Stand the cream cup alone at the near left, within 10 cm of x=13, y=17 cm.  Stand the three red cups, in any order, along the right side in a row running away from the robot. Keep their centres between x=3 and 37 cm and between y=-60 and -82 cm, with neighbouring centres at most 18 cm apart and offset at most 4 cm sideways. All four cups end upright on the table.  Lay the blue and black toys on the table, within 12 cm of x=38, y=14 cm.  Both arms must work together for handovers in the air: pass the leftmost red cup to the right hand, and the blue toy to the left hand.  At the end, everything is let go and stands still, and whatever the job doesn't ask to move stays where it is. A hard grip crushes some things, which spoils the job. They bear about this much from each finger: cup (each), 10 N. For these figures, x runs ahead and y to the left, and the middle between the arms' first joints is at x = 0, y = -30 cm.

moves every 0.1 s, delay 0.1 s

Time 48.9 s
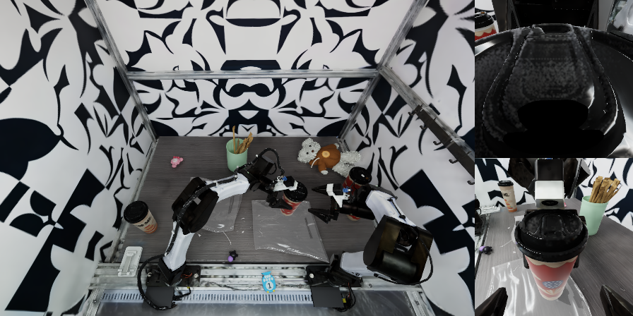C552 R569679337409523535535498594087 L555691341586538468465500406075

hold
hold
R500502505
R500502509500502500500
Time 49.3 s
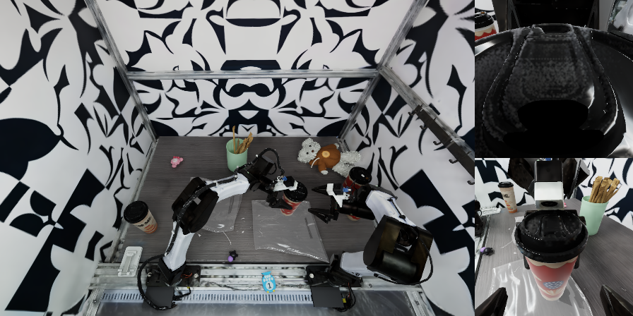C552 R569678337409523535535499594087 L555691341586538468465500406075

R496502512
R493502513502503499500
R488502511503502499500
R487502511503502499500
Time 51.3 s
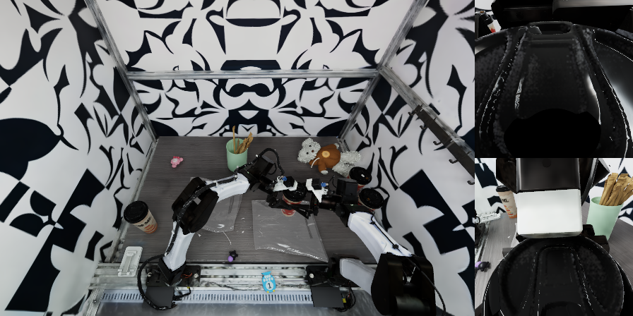C552 R552680342408522532534504594087 L555691341586539467465500406075

R500500503505502498500
R501500503506502498500
R501501503506501498500
R501500503505501498500
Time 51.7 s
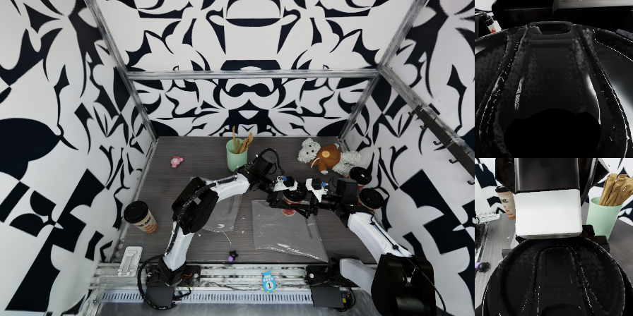C552 R552680342408522533534503594087 L555691341586538468465501406075

R500500503504501498500
R501500502503501498500
R501500502
hold
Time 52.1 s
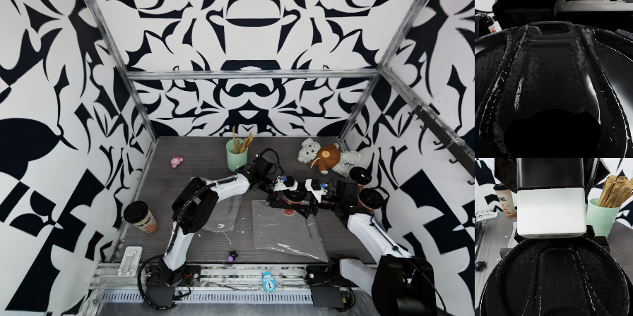C552 R552680342409522534535500594087 L555691342587538468465501406075

hold
hold
R500500501500500500495
R500500500500500500495 L500500500
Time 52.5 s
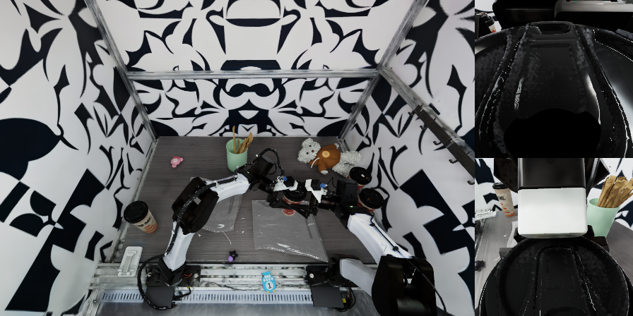C552 R552681343409523534535499594087 L555691342587538468465501406075

R499499500499500500492 L500500500
R499499499499499501494 L501500500
R498499498
R498499498
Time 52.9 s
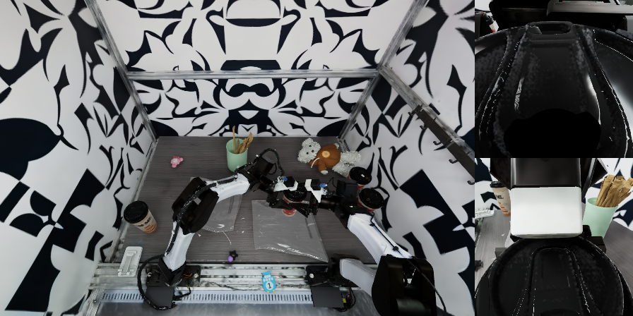C552 R552681343409523535536498593080 L555691341586538468465501406075

R498498498 L500499501500500500514
R498499498 L500499501500500500514
R499499498 L500499501500500500508
R499499499
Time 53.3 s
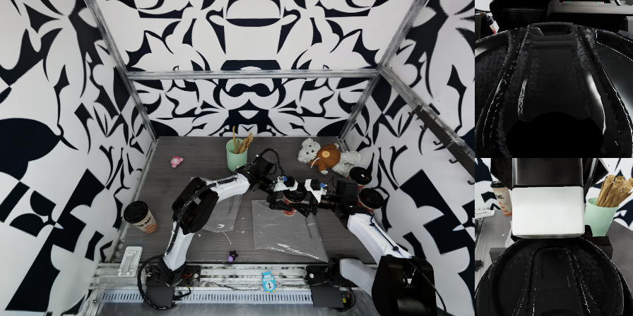C552 R552681343409523535536498593080 L556691341587538468465501406088

R502502492499497501500 L497500500
R505505485498495500500 L495501500500501500500
R513505483498496500500 L490502501
R518503482498497500500 L486501503
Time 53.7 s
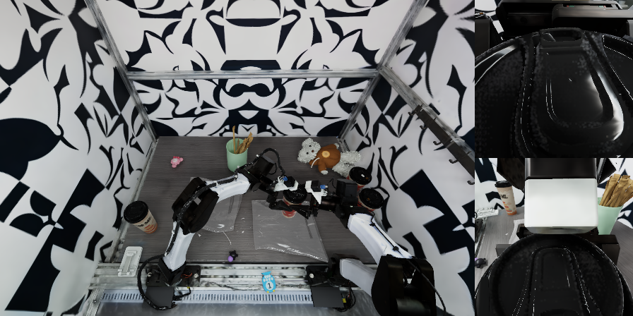C552 R553681341408523533533499594080 L556691341586539467464500407088

R523500486498500501500 L480501506
R525498489498503502500 L476501507
R530497490498511502500 L472503505499498503500
R533497490498517503500 L470502504498495505500
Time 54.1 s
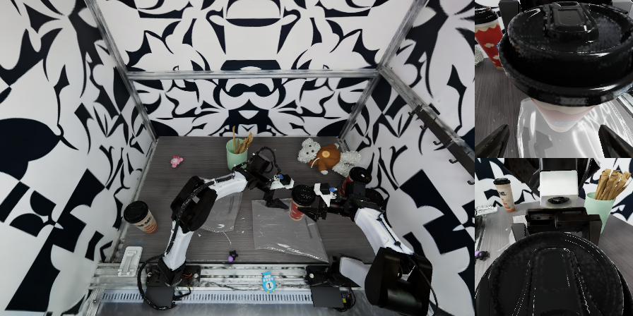C552 R561682339410524536538500593080 L552692345586540469466500406088

R532498487499521502500 L469502496497492508500
R528501484498523503500 L469501491497488511500
R526504484497523503500 L472503485497486513500
R526505487496523504500 L475505483496484515500
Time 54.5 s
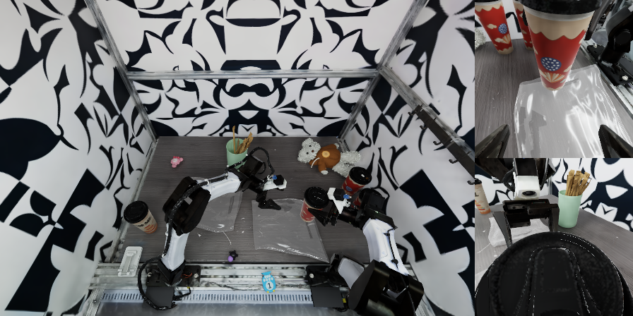C552 R573681336422524558559496581080 L543694344585546474474494404088

R529505490496523505500 L478508481495483516500
R529506491496523506500 L479511479494483516500
R530505491497523505500 L478512478494483516500
R530503491498523504500 L475513479494482517500
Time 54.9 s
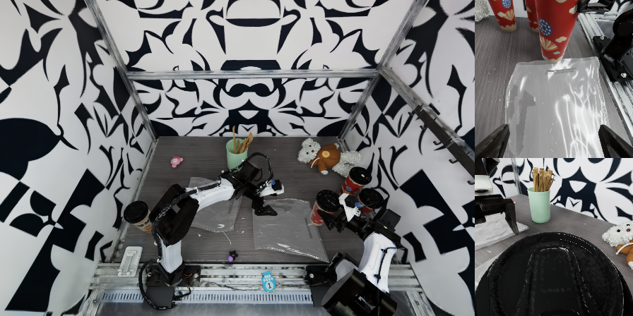C552 R584682334441524577579497561080 L538696338581557484489487401088

R531502491499523504500 L473513480494482517472
R530503491499523504500 L471513479494482517472
R529504489499523505500 L469514480495482517485
R528504488499523504500 L468515479495482517500
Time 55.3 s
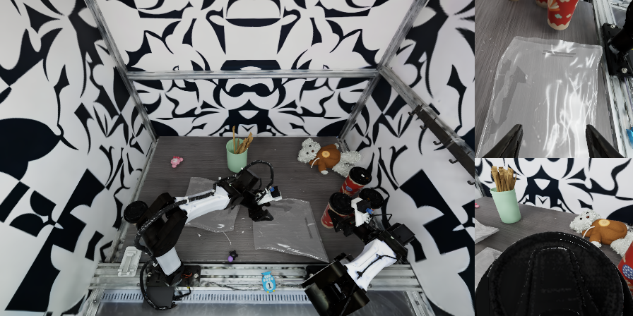C552 R596682332465524591593497537080 L531698331573568492506481402061

R527504487500523505500 L467515479495482518500
R525505486500523504500 L466516479495482518500
R525505484500523504500 L466516480495482518500
R525503483501523504500 L465516480495482518500
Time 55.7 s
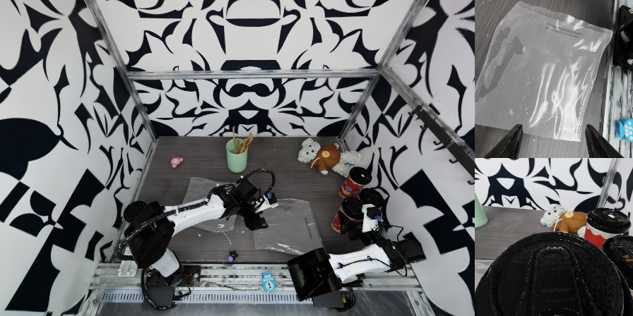C552 R607683327492523597599495510080 L524701324562578498524479405061

R529503481501524505500 L465516480495482519500
R531502481501524504500 L465516479495482519500
R534501481501524502500 L465516478495482519500
R536500481501525501500 L464516478495482519500
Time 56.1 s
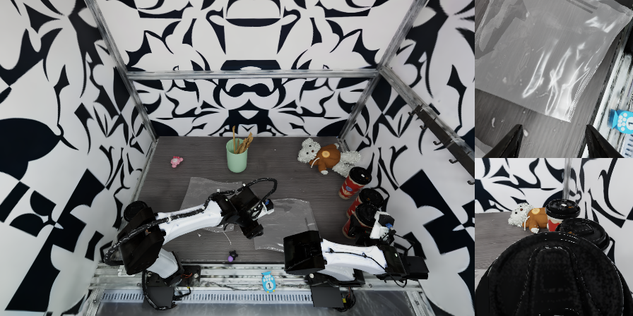C552 R618684321519523595598497481080 L518704318549587502540480411061

R539500483501522500500 L464515479495482519500
R541500484500520500500 L463515479495482519500
R537503489500514501500 L464514479495483519500
R532505492500511501500 L466513479496484518500
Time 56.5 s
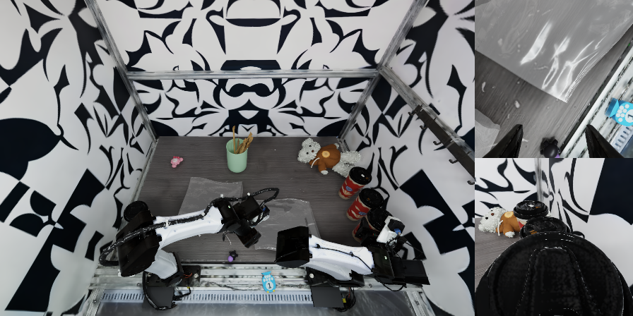C552 R627683317537521591593496463080 L511707311534594503556483419061

R525508495499508501500 L469511481497486516500
R519511497499506502500 L471510484497487515500
R514512497499505501500 L473509487498489513500
R511513497499504501500 L475509489498491512500
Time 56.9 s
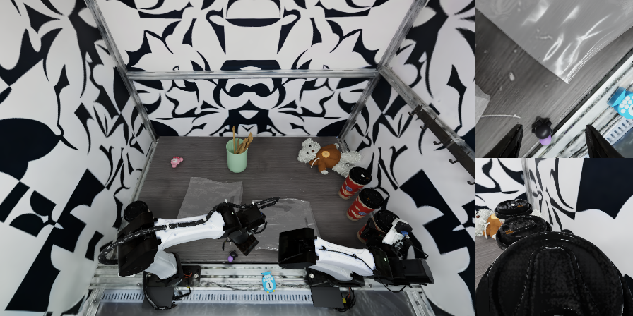C552 R633686316541521589591498458080 L506709304521598501566487426061

R509512497498504500500 L478508491499492511500
R507511497498503500500 L479509492499493511500
R506511497498503500500 L480509493499494510500
R505512497498503500500 L481509494499495510500
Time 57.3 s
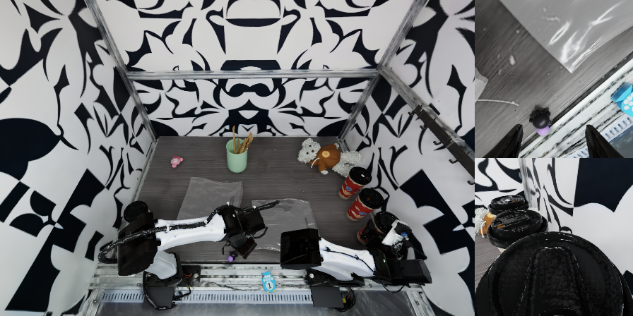C552 R634689316542521588591499458080 L503710302515599500572489431061

R505511497498503500500 L481508495500496510500
R505509497498503500500 L481508495500496510500
R505507497498503500500 L482507495500496509500
R505506497498503500500 L482506496500496509500
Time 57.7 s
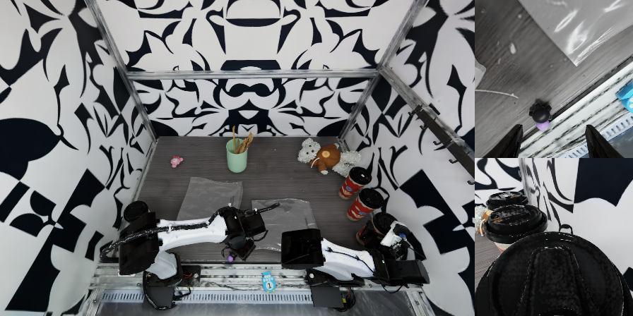C552 R634691316542521588591499458080 L501711300511599499575492434061

R505505497498503500500 L482507496500496509500
R504505497498503500500 L482507496500497509500
R504505497498503500500 L483506496500497508500
R504505497498503501500 L483506497500497508500
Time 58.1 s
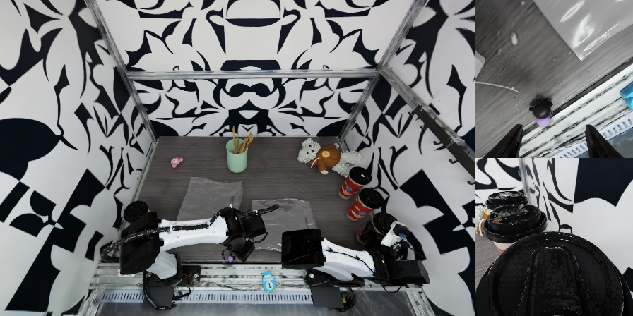C552 R634691316542521588590499457080 L500712299507600498577493436061

R504504498499503500500 L485505498500498507500
R503503498 L485505498501499507500
R502502499 L486505499501500506500
L487505499501500506500
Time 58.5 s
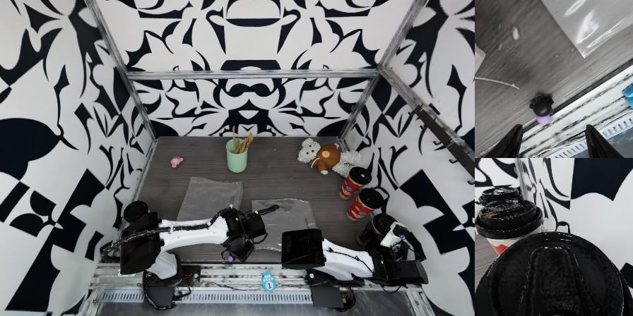C552 R635693315544522587589499455080 L499712298506600498578494438061

L487505500501500506500
L488505500501500505500
L490504499500500504500
L493504499500500503500
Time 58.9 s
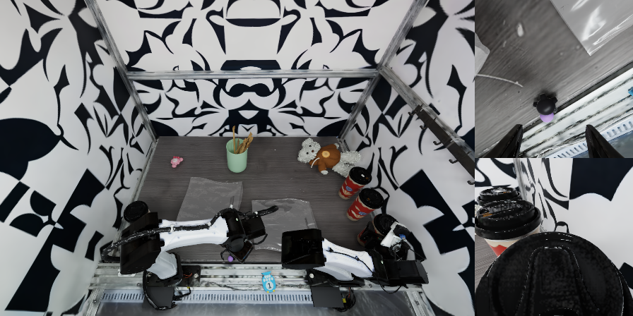C552 R635692315544522587589499455080 L497713298503600499578497438061

L496502499
hold
hold
hold
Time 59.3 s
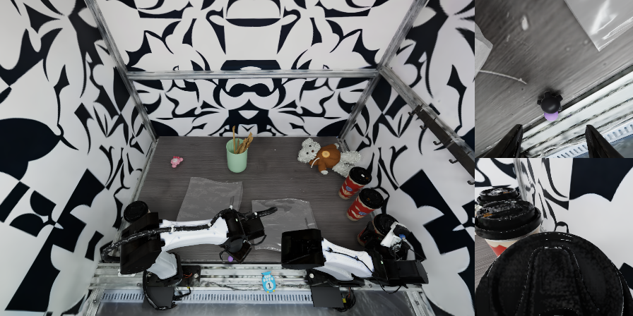C552 R635692315545522587589498455080 L496713298501600499578499438061

R499500500500499500508
R499500500500499500508
R499501500500499500506
hold
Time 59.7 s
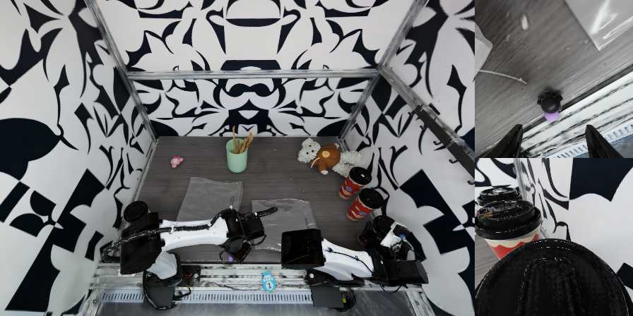C552 R635692315545522587589498455087 L496713298501600499578499438061

hold
hold
hold
hold
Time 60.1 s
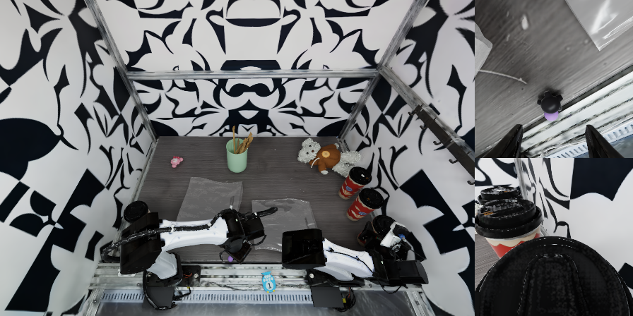C552 R635693315544522587590498455087 L496713298501600499578499438061

hold
hold
hold
hold
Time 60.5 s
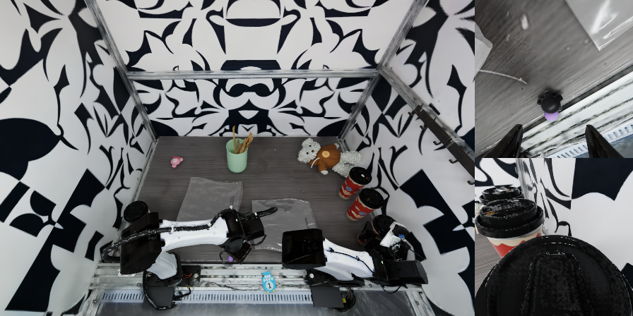C552 R635693315543522587590499456087 L496713298501600499578499438061

R495501499500498500500 L502502501501498498500
R488504499499496501500 L504505502501496497500
R487501494499496499500 L501514501501496497500
R487496491499497497500 L500519501501496497500
R489494490499498497500 L498523500501497498500
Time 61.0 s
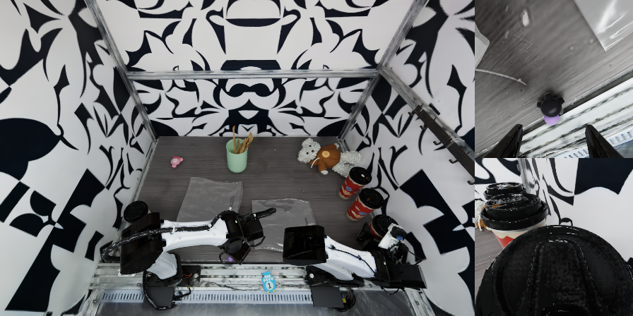C552 R633694313542523588590499457087 L495717298501600499580499440061

R488493492500498496500 L499522501500498499500
R487494495500497497500 L503519502
R487495495500498498500 L504517502
R484497497498497502500 L505513502
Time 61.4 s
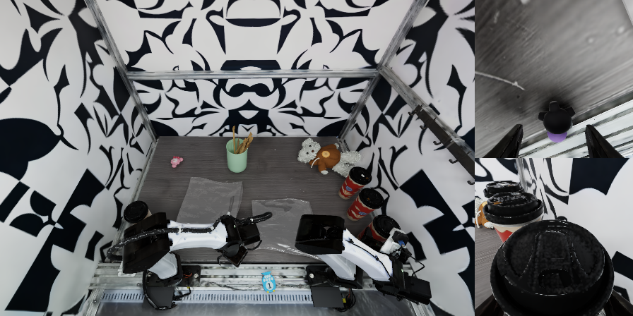C552 R632693309544524587590497456087 L492724297499600498581500441061

R482500497497497505500 L505510502
R481502493494499512500 L505506502
R482507489491502519500 L505503502
R480508489487503523500 L504502502500499499481
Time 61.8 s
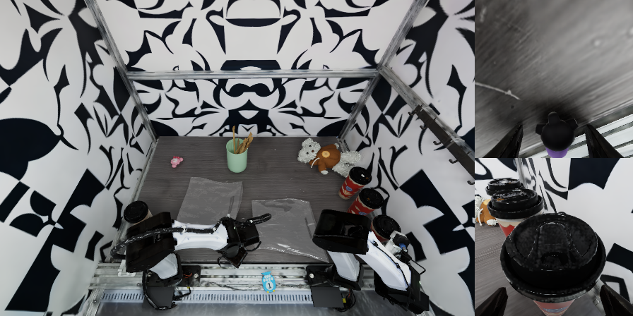C552 R630693306544529585589501454087 L493727297500600499581499441061

R477510492485503525500 L503502501500499500481
R475511494483504527500 L502501501500500500472
R475512495482506529500 L503501501500500500481
R474513495481508530500 L503501501500500499488
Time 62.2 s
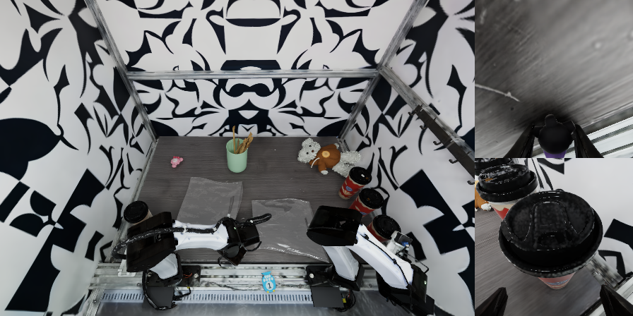C552 R627694302542549577586506450087 L493727297500600499581499441036

R473513495481509530500 L503501501500500499489
R472512494480510529500 L503501501500500499489
R471511493478510529500 L503501500
R470508494478508525500 L503497500
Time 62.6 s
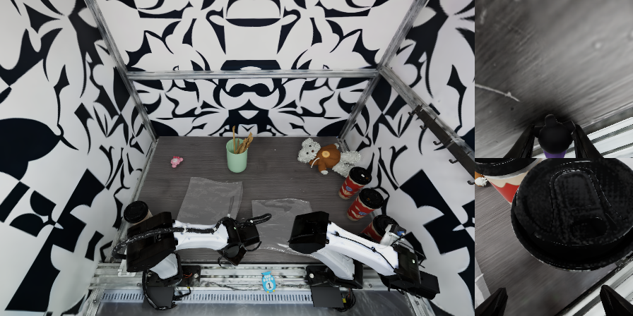C552 R621696303530570564584512447087 L493727297500600499581499441036

R470505494478506521500 L502493501
R471503494480505516483 L503484501
R472501494481504512483 L503474501
R475500494483504509490 L503471501
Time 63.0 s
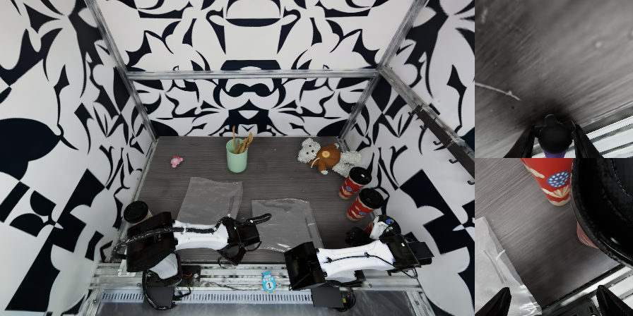C552 R610696306512585552586517451076 L493726297499600499581500441036

R477498494485503506500 L502472500
R480498493487503504500 L499481499
R481497494489503502500 L498488499
R482497495490502501500 L499491499
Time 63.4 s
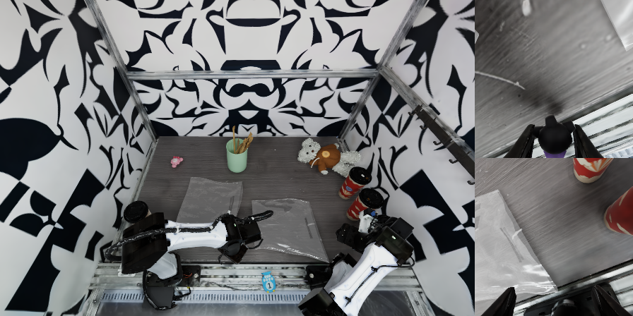C552 R600696307500591541589519459070 L493721297500600499581499441036

R482497496491501500500 L501491500
R483497496492502499500 L502491500
R483497496492501499500 L503491500
R477498496491500499500 L503491501
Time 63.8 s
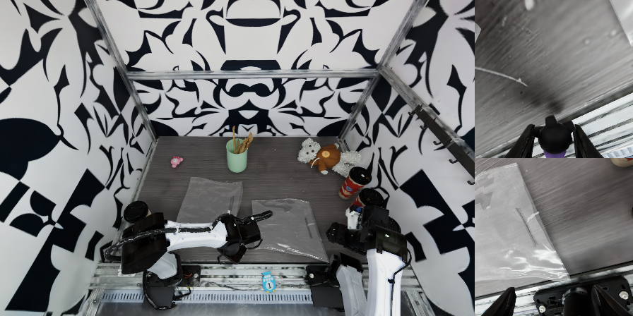C552 R590695307492594532594519470070 L493720297499600499581500441036

R473499496491499499500 L503494501
R480500497493502498500 L501497500
R481501497495504497500
R477502498496503497500
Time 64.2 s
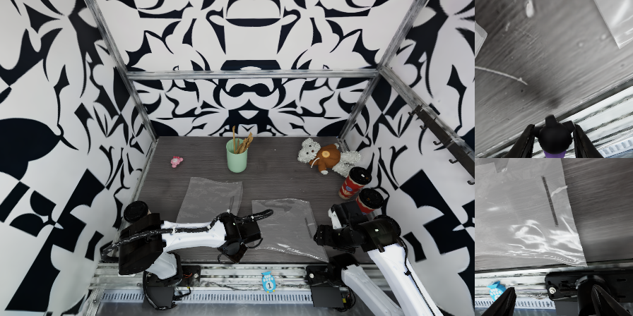C552 R579696304486597519597518482070 L493718297501600499581499442036

R470502497497498497500
R468503496497499497500
R467504496499499497500
R465505493500499497500
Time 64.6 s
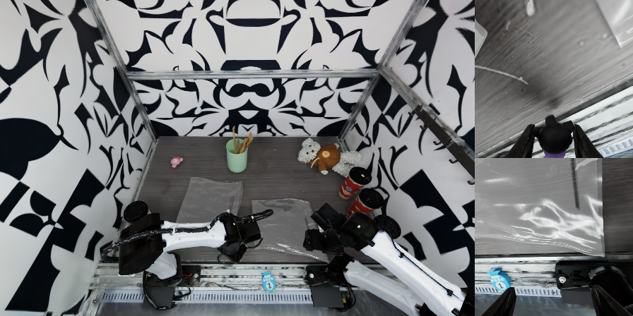C552 R568699299487599507599514493070 L493718297501600499581499442036

R463506492501499497500
R462506491502500498500
R462506491503500499500
R462507489503500499500
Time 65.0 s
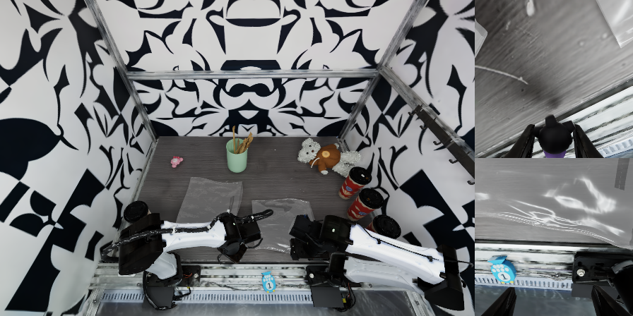C552 R556702293492600499600508503070 L493718297501600499581499442036

R462506489504500500500
R462507488504500500500
R463508487504500500500
R466508487505500500500
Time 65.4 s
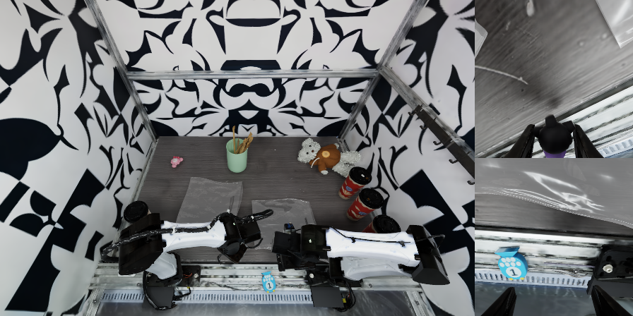C552 R545706285497600496599504509070 L493718297501600499581499442036

R468507488505500500500
R473505491505500500500
R477504494505500501500
R482503497505501501500
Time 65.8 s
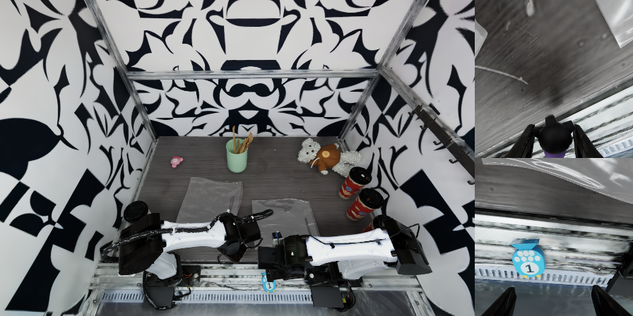C552 R536710279499600495599502513070 L493718297501600499581499442036

R485502498505500500500
R487501499505501500500
R488501500505501500500
R491501501505501501500
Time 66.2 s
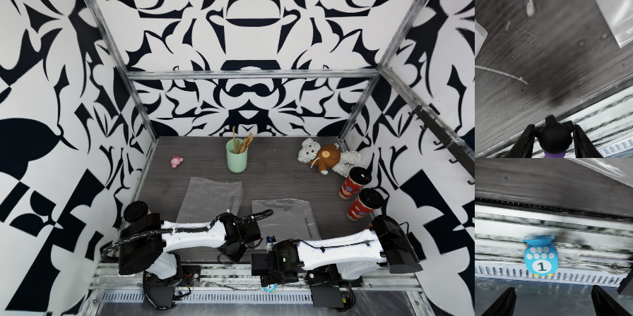C552 R531711276500600495599501515070 L493718297501600499581499442036

R492501501505501501500
R492501501505500500500
R491501502505500500500
R492501503505501500500
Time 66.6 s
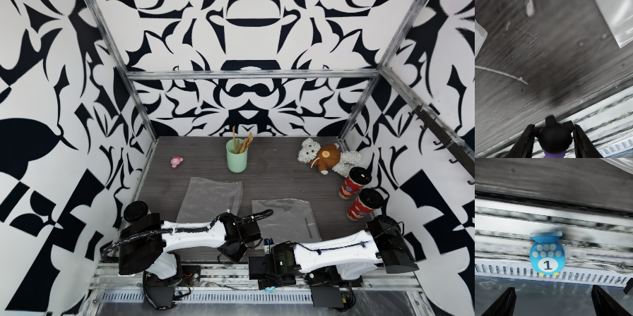C552 R529712275500600495599501515070 L493718297501600499581499442036

R494500503505501501500
R495500503505501501500
R495500503505501500500
R496500504505501500500
